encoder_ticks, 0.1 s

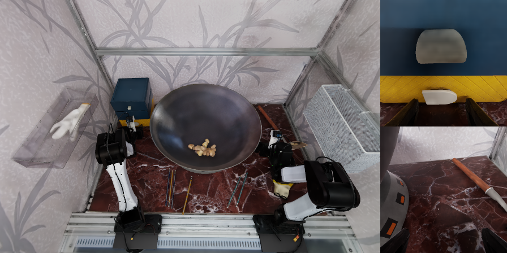R joints -3 90 19 48 -1 4, 381 -323 86, 92 -4 -39, -7 -100 -6, 88. L joints 17 130 56 56 13 4, 525 416 32, 95 4 -32, 4 -100 0, 57. Camera -117 70 881, 60 1 -80, 1 -100 -1
2019,3074,2267,2596,2036,2089,88,2244,3530,2682,2681,2194,2097,57

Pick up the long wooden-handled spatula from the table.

2019,3074,2267,2596,2036,2089,88,2244,3530,2681,2691,2194,2098,58
